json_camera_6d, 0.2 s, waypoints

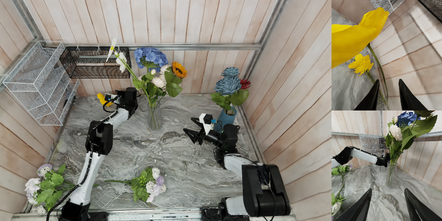R 110 67 817, -83 -43 36, 56 -63 54, 70. L -312 -102 1112, -68 -42 60, 31 -91 -27, 38. Camera 901, 0 -63 -77
{"right": {"position": [0.110, 0.067, 0.817], "rotation": [0.004, -0.647, -0.763, 0.555, -0.633, 0.540], "gripper": 0.070}, "left": {"position": [-0.312, -0.102, 1.112], "rotation": [-0.659, -0.001, -0.753, 0.314, -0.909, -0.273], "gripper": 0.038}}

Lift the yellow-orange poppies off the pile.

{"right": {"position": [0.110, 0.066, 0.817], "rotation": [0.005, -0.645, -0.764, 0.556, -0.633, 0.538], "gripper": 0.070}, "left": {"position": [-0.320, -0.096, 1.123], "rotation": [-0.641, -0.041, -0.766, 0.328, -0.917, -0.226], "gripper": 0.039}}
